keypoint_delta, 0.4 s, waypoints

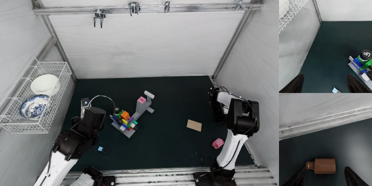R 536 843 487, 53 84 -11, -20 0 -98, 67. L -241 582 343, -37 54 76, 93 21 30, 77. Camera 875, 0 77 64, 100 1 0

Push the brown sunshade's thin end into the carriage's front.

R499500500493499457511500544 L500500500504501501496499499
